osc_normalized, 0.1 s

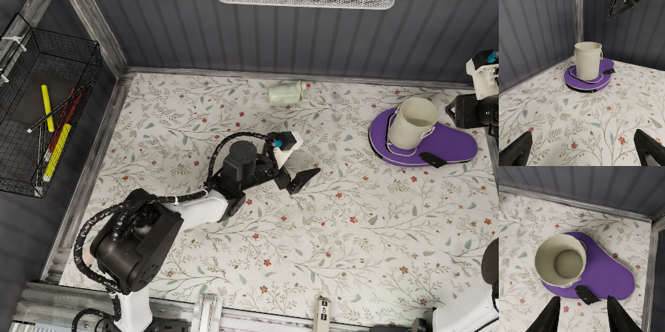R 477 -414 220, 62 9 -78, 14 -99 -1, 46. L 401 -68 146, 45 -87 -19, -89 -46 -1, 94. Camera 5 3 873, 45 7 -89, 3 -100 -7

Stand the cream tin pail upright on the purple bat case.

[-0.001, 0.003, 0.003, 0.000, 0.000, 0.000, -0.01, 0.000, 0.000, 0.000, 0.000, 0.000, 0.000, -1.00]
